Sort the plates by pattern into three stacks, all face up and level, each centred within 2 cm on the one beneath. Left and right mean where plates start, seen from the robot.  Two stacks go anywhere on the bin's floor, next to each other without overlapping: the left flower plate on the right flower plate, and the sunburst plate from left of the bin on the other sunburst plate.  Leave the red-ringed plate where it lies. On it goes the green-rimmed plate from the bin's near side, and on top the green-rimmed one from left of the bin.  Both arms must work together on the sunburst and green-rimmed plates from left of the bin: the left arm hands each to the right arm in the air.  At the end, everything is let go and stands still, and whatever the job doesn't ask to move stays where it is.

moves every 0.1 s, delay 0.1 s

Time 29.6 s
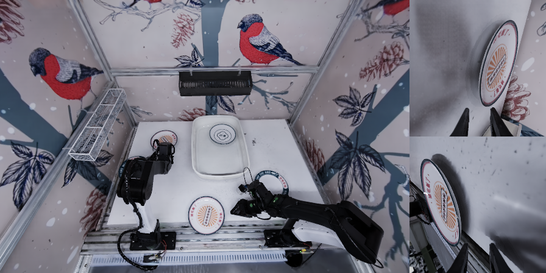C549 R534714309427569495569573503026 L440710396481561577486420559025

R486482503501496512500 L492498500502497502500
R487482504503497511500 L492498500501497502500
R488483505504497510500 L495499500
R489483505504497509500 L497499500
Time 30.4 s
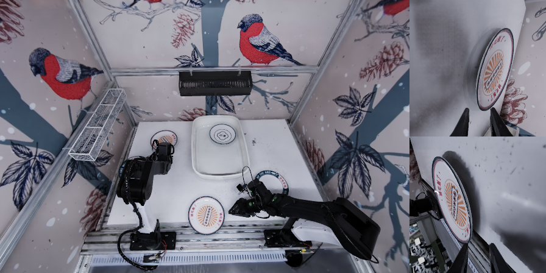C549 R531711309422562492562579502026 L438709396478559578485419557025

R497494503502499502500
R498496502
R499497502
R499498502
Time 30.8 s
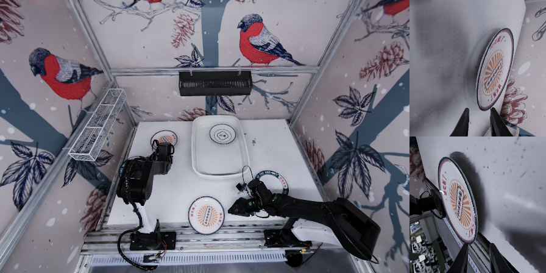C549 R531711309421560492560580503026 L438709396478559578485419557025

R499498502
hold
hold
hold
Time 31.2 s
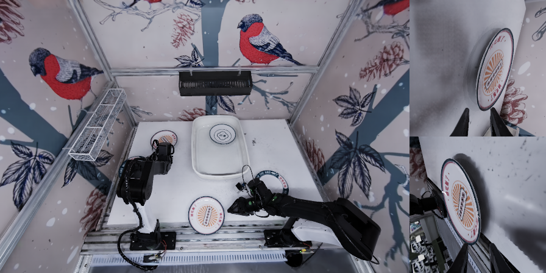C549 R530710310420560492560580504026 L438709396478559578485419557025

R501502499
R501502499
hold
hold
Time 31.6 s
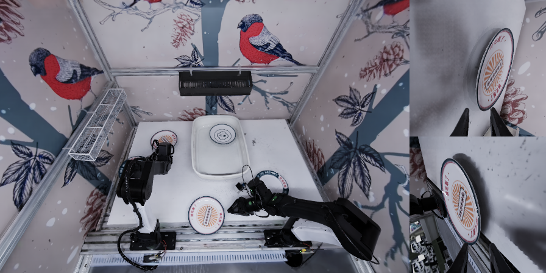C549 R530710310420560492560580504026 L438709396478559578485419557025

R498500502500501501500 L500502504501501500500
R495499504501501502500 L499504507
R490500507501501504500 L497509515
R485502509501502505500 L496512523502501501500
R480505508500502504500 L497508527503501500500
R476506506501502504500 L498504526504502500500
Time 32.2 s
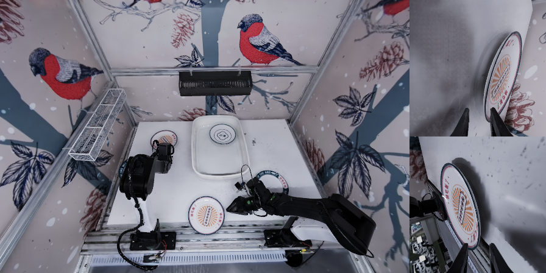C549 R528711312419559493559581503026 L436715399476561576486421559025

R477506502501501503500 L499499521504502499500
R479505503502502502500 L500500517503502499500
R484503504502502502500 L501499511
R487504503501502501500 L503499508
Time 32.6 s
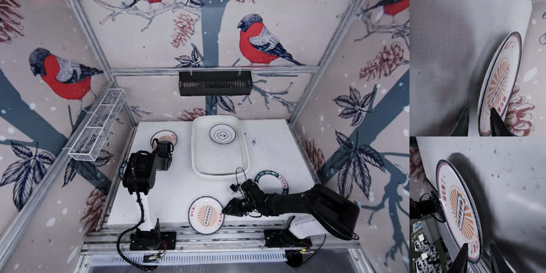C549 R522714310419558490558581503026 L435716404476559577486419557025

R492503503501502501495 L503499505501502499495
R495501503501502501495 L503499505501502499495
R496500503 L503499505
R497500502 L503499505
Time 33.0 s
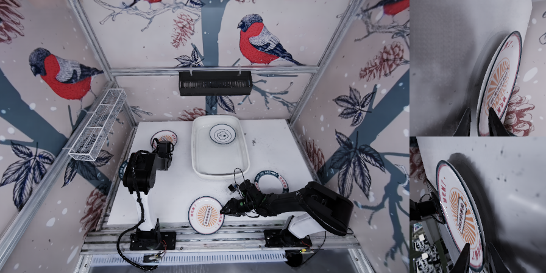C549 R521715310419558490558582503021 L435716404477559577486419558021

R498501502 L502498505
R498502502 L501498503
R500504501500501499479 L501500500501500500479
R502507500500501499479 L501503498500500500479
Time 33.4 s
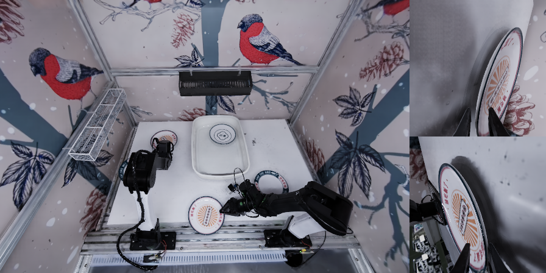C549 R520715311419558492558582502006 L436716405478559578486419557006

R504504498499500498494 L501500496499500500494
R506503496498500497500 L501498493497500501500
R508496495497500496500 L501485493497500501500
R508489494497500495500 L501472493497500500500
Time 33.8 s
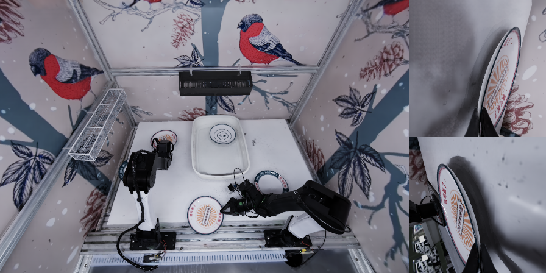C549 R520715311419558492558582502004 L436715405478558578486419557005

R506480496498500497497 L501465495499500500496
R502473499 L501461500502499500496
R497472501501499502497 L501466504505499500496
R495474502502499504497 L501470506506499500496
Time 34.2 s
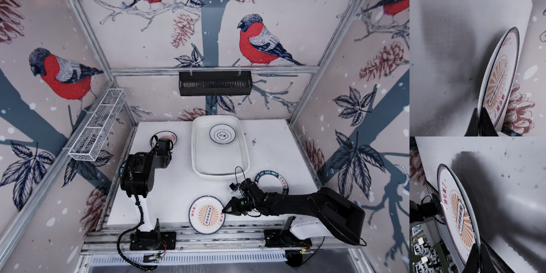C549 R522709311421560492560580501004 L436711403478563575487422561004

R497483501501499503497 L501474505506499500496
R498489500 L501474505506499500496
R497489500501499503497 L501472506507499500496
R496488501502499504497 L501472507507499500496
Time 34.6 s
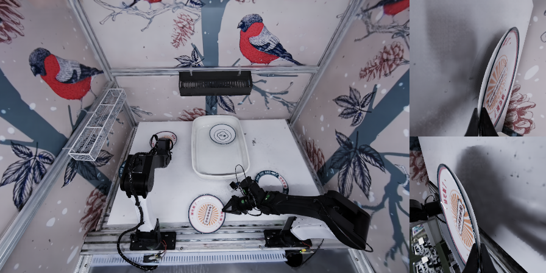C549 R522708310421561492561579500004 L436712402478563574487423562004

R495488502502499504497 L501474507507499500496
R495487502502499504497 L501481506505499500496
R496488502502499504497 L500492503
R497491501501499503497
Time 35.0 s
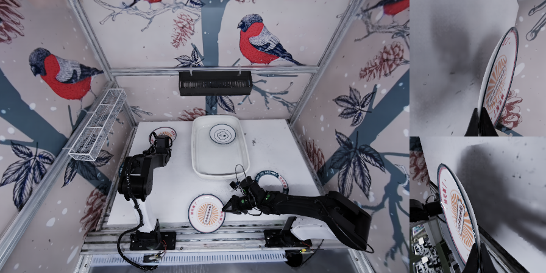C549 R522707311420560492560580501004 L436705404478559578486419557004

R498496499 L499502499
R499499499 L499503499
L499502499
L499503499
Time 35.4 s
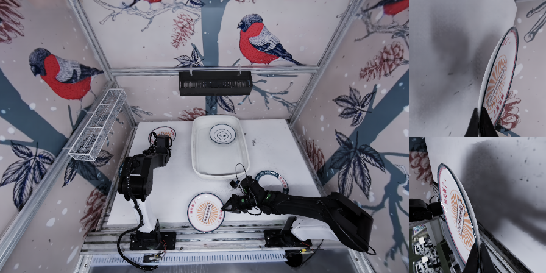C549 R521705311419559493559581502004 L435704404477559578486419557004

L500503499
L500503499
L500503499
L500502500
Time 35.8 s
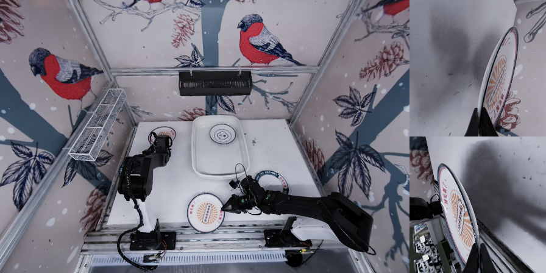C549 R521705311419558492558581502004 L435704404477559578486419557004

L500503499
R503498502500501499497 L500502500
R505495503501502498497 L500502499
R508482513502504498497 L506501496498506500496
R510469524505506499497 L511500493497512500496
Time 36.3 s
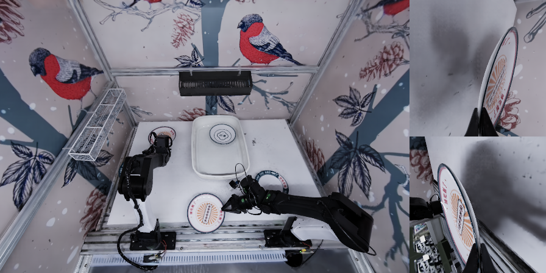C549 R521704311419559492559581501004 L435704404477559578486419557004

R512458545506511500497 L519493484495523500496
R514455556505513499497 L526484475493533500496
R519466566500517495497 L530472465495542499496
R521477570495519491497 L532464459497548499496
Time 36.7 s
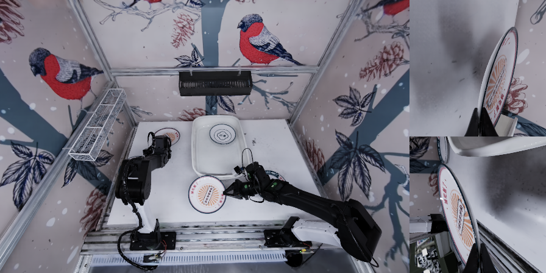C549 R524686331418556510556583498004 L440700400495562578500421562004

R524496573490520486497 L535466452498552498496
R527508574487521482497 L538471447499554498496
R526520575488520477497 L540478443500554496496
R525528574489518474497 L540481440501553494496
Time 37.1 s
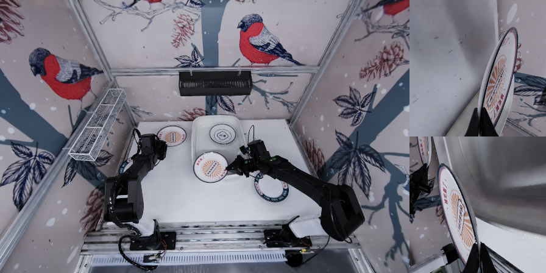C549 R528682359428566522562575478004 L445686390528560575527420554004

R515533564491513475497 L536484445502547493496
R510535555493509476497 L532483452503541491496
R506534536495505482497 L525484466503530492496
R505532523498503487497 L518482478504521493496
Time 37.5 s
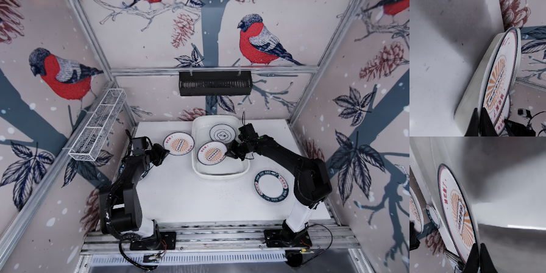C549 R528688379442578524571563467004 L451684379551560562541420544004

R507532508498502491497 L514484486504514493496
R506530503499502493497 L511485490503510493496
R506527502501501495497 L509487491502507493496
R506526500501501496497 L509487492502506494496
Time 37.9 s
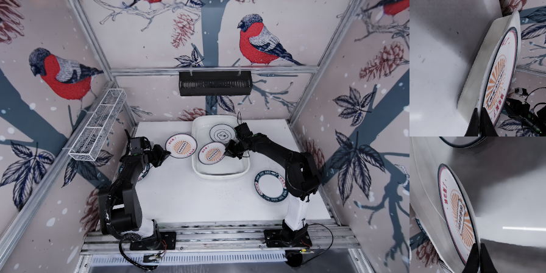C549 R528696383447582524574558465004 L453683376558558557544419538004

R507531498500501496514 L508487493502506494496
R508535498500501496508 L508488493502506494496
R510538497500501495512 L508490494501505494496
R511542495499500495500 L507492496501504495496
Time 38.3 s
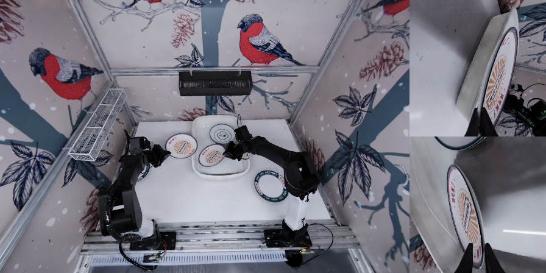C549 R528701384446580526573559467015 L453681375560557556543418536004

R512544492497500494511 L506494497500503496496
R513545489496501494508 L504496498500502497496
R513536490496501494505 L502498499
R512527491496501495500
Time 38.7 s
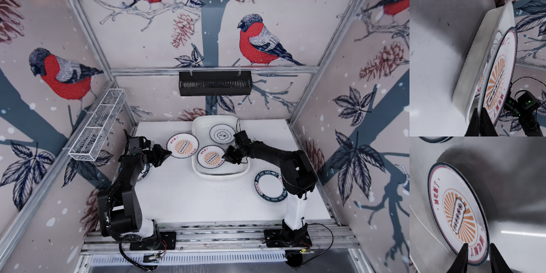C549 R529709382447581524574558467026 L455679375564554555541416535004

R511519494497501495500
R511518493497501495500
R511519491496501494500
R512519490495501494500 L499502500
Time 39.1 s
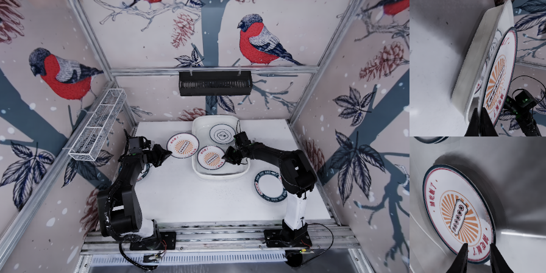C549 R529709383447581526574559468026 L455679375564554555541416535004

R511518490495501494500
R510516492496501495500
R507511494497501496500
R504506496498501498500
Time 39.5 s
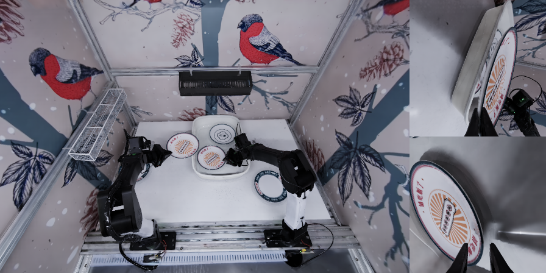C549 R531714381450583523576555465026 L455679375564554555541416535004

R502501499
hold
hold
hold
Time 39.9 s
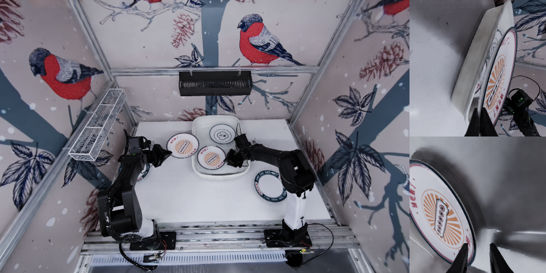C549 R532714381451584523576554465026 L455679375564554555541416535004

hold
R503495497499500500500
R506491494
R504480494499500501500
R500467496501500503500
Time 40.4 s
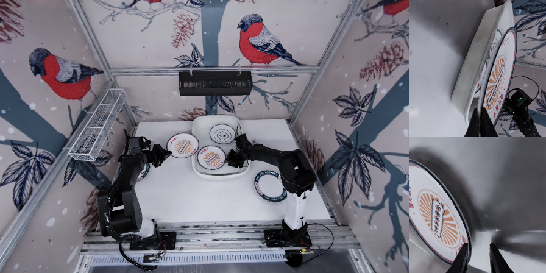C549 R533715380452585521576553463026 L455679375564554555541416535004

R484452498503499508500
R469441503506499513500
R449428506509498519510
R435420504510497522510
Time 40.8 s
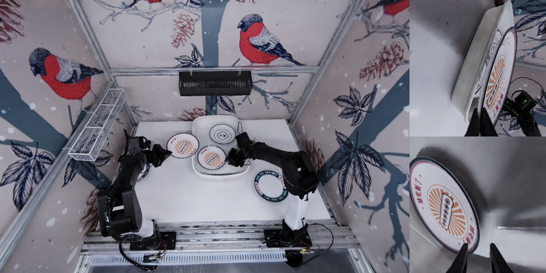C549 R531708379449584521575555462028 L455679375564554555541416535004

R428416501511495524516
R427413502512495525511
R437419502512496523505
R445424501511496521500
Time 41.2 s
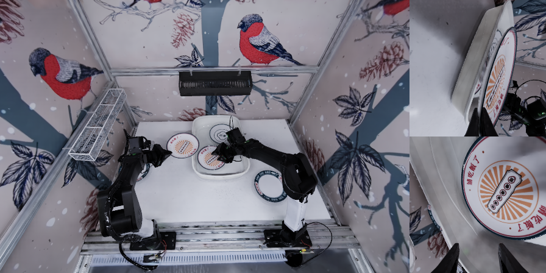C549 R510691379434571524565570470046 L455679375564554555541416535004

R459438501509497517500
R470448501508497514500
R480459501507498511500
R485466501506498509500
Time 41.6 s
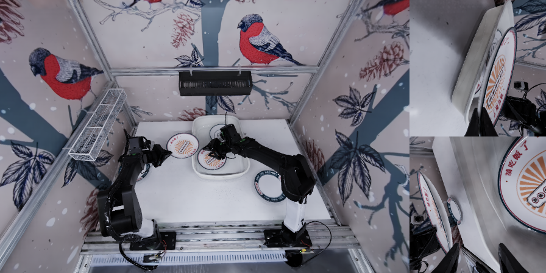C549 R502683379428564525559576473046 L455679374564554555541416535004

R487468501506498508500
R487468501506498508500
R487468501506498508500
R487468501506498508500
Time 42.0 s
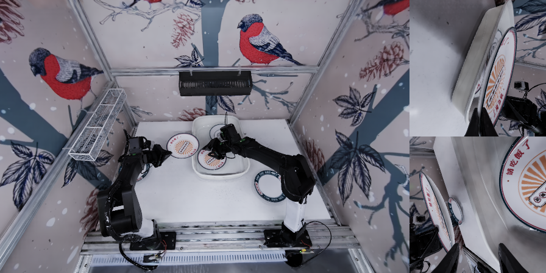C549 R501682379427564525558577472046 L455679374564554555541416535004

R489471501506498507500
R493477500505498505500
R498484500503499503500
R500490500
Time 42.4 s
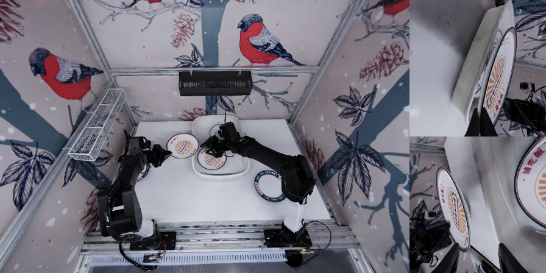C549 R498676379423559526554581477046 L455680374564554555541416535004

R501495500
hold
R501502500
R501502500
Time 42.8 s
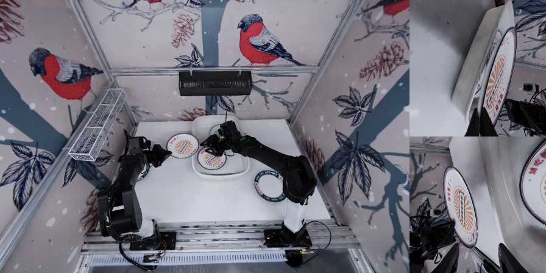C549 R498674379423557527553582478046 L455679375564554555541416535004

R501502500
R501502500
R501502500
R501502500
R501502500
R501502500
hold
R497502501500501501500
R493502502499501503500
R485507503499501504500
R477513504498501505500
R475519504498500503500
R476528506497500500500
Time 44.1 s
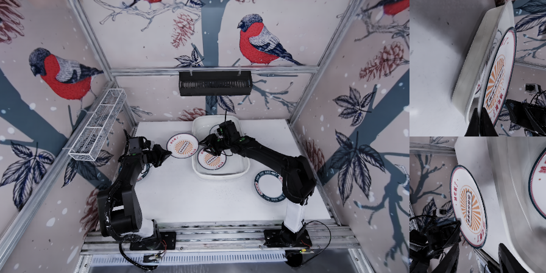C549 R494673379420553528549585478046 L455679375564554555541416535004

R482528507497500499500
R486523508
R490517507498501499478
R492514506499501499478
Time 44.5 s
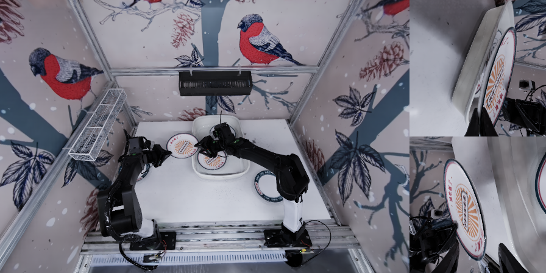C549 R490677379420554526549584477041 L455679375564554555541416535004

R494515505499501499489
R495516504
R495516504
R495516504
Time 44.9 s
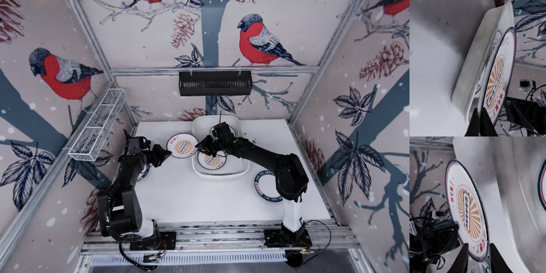C549 R489677380420554526549584477025 L455679375564554555541416535004

R496515503499501498476
R498509502499501498476
R500503502500501499492
hold
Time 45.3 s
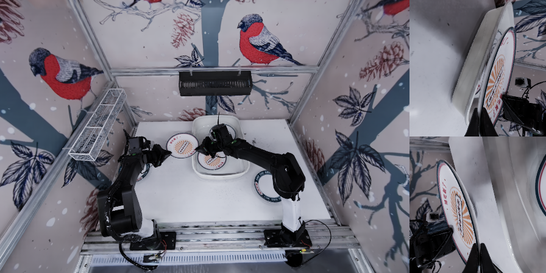C549 R488680380420555525550583476004 L454679375564554555541416535004

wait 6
L501500500500501500530
L501500500500501500530
L501500500500501500521
R499493499
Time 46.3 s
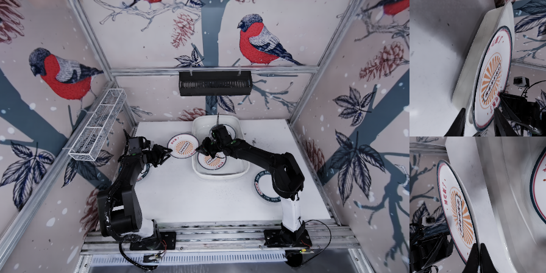C549 R489683381423557527552582474004 L454679375564554555541416535033

R498489498501498503497
R498490499501498503497
R498490499501498503497 L497498495
R498490499501498503497 L495496490498501500500
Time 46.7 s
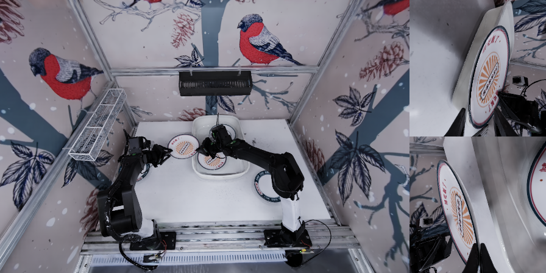C549 R489683381423558526552581474004 L455679375564554555542416534033

R498491499501498503497 L485492486497497501500
R499492499501499503497 L475487485498492502500
R506493500501500501497 L462491484499478504500
R514495501 L455498483498467506500
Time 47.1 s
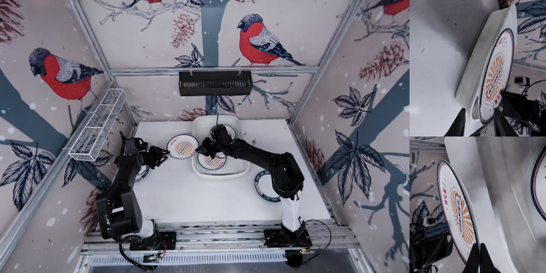C549 R488682380421557525551582475004 L449678371560555558540416538033

R533496501500502498497 L445519477495453506500
R551497501499503497497 L435533477493443505500
R574500503498506494497 L427542477493437503495
R588504502497508492497 L423540477496435503495
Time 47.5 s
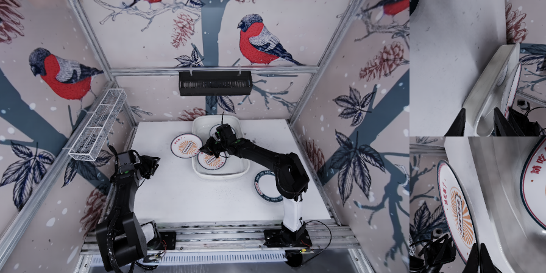C549 R500680383423557527551582472004 L436687360528562573522422558031

R587516498496508489497 L423538476499434502494
R580526493494507487497 L425537473501435502500
R553539488494501484497 L434532475503442502500
R533547485495496482497 L443527476504449502500
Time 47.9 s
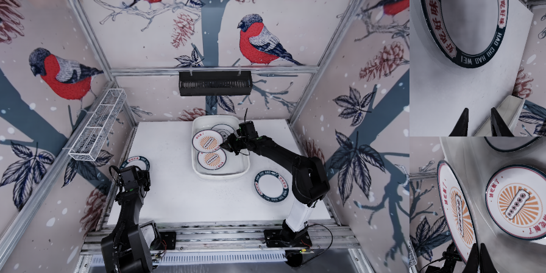C549 R524681387430562535553578466004 L421701351492567573490426567026

R512544483496493484497 L458519483503462503500
R504543485495493486497 L470515487501474502500
R502539487494495489497 L480506493502483503500
R503536488493497491497 L485501495502488503500
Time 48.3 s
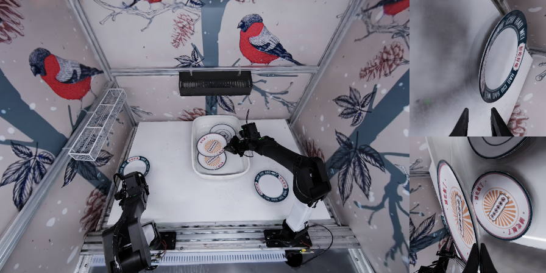C549 R527687385435569532562573470004 L413709346470569566469428562026

R505528490494499492497 L488499495502491503500
R506523491495500493497 L490500495501493503500
R506523491494500494497 L491501495500494503500
R505522491494500494497 L491501494500494503500
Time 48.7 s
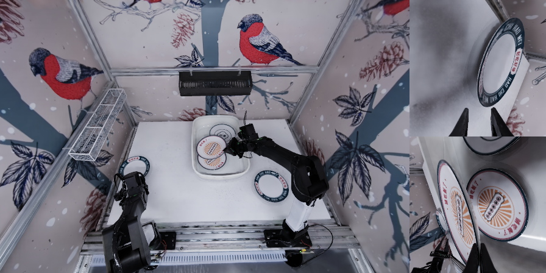C549 R527689385436570532564571470004 L411709346467568566468426560026

R505521491494500495497 L493501495500495502500
R504518493495500496497 L495501496500496502500
R503512494497500498497 L497499498
R501506497 L498499499
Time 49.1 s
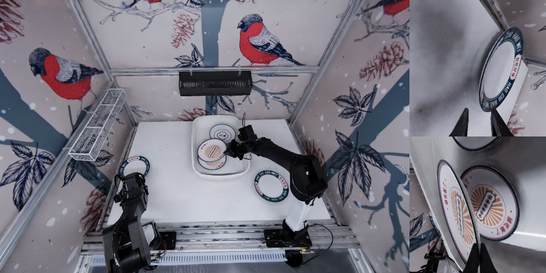C549 R528694383440574528567567467004 L410709345463567564467426558026

hold
hold
R499498501
R499498501
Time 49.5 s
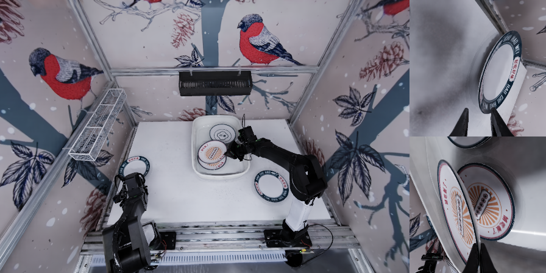C549 R529695382440575528567566467004 L409709345462567564467426558026

R499498501
R499498501
R499498501
R500498501
R499498501
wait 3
